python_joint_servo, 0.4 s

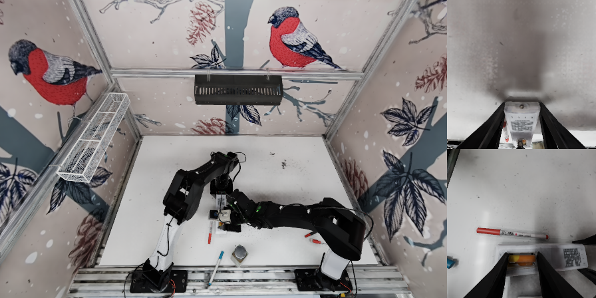R joints 56 104 55 -4 -13 -32, 207 78 40, 12 62 -77, 99 -1 15, 42. L joints -32 130 103 -68 4 -32, 339 77 15, -14 2 -99, 0 -100 -2, 49. Camera -99 85 884, 64 -2 -76, -1 -100 2
right.servo_j([0.979, 1.808, 0.967, -0.072, -0.230, -0.558])
right.gripper.move(0.042)
left.servo_j([-0.551, 2.268, 1.791, -1.192, 0.069, -0.562])
left.gripper.move(0.049)

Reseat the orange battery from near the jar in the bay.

right.servo_j([0.929, 1.870, 1.034, -0.151, -0.363, -0.532])
right.gripper.move(0.035)
left.servo_j([-0.559, 2.274, 1.782, -1.124, 0.072, -0.564])
left.gripper.move(0.006)
